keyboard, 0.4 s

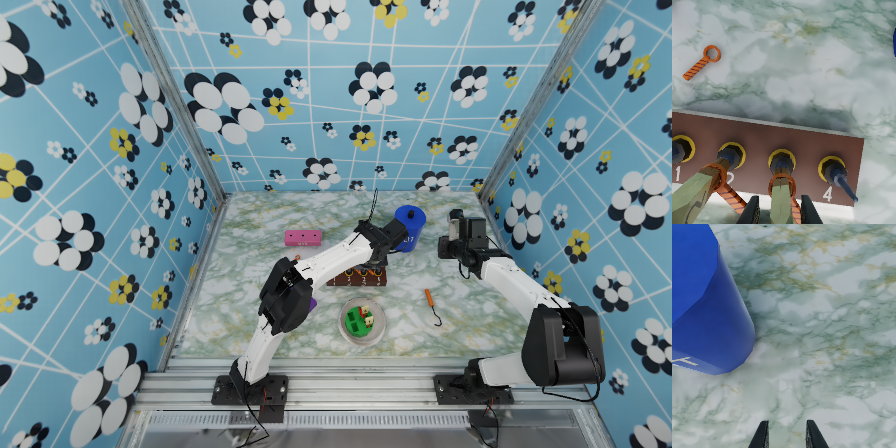R 354 745 514, -1 71 70, 100 0 0, 21. L 89 764 459, -4 92 40, 99 -1 13, 24. Camera 884, 0 78 62, 100 1 0

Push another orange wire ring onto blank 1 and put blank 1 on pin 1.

R> a39 f9 s22 k5 q13 l3 L> a1 r27 s10 e1
